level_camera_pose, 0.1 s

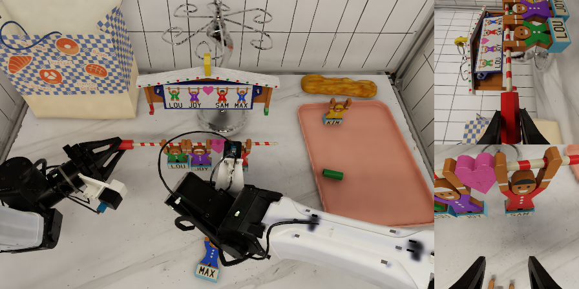R 26 591 283, 4 72 70, 100 3 -8, 49. L -205 560 368, 74 0 67, 4 100 -4, 20. Camera 714, 1 83 56, 100 -1 0
R507648321504572570600503492049 L449640342574500567504600496020

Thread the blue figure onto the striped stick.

R506653313503588547599503488053 L449640342574500567504600496000
